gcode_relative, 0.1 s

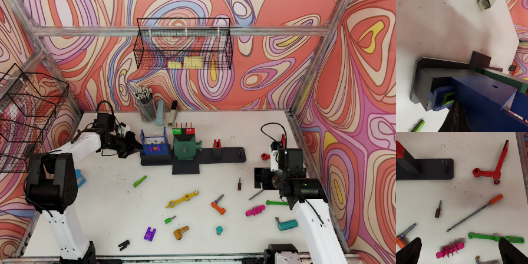R 255 -308 183, 61 -1 -79, -1 -100 1, 92. L 443 183 94, 32 -64 -70, 24 -66 71, 0. Camera -129 -56 880, 64 0 -77, -1 -100 0

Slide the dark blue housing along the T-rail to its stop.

T2 G91 G1 X0.0 Y-2.2 Z0.3 A-0.3 B0.0 C-0.1 S0.0
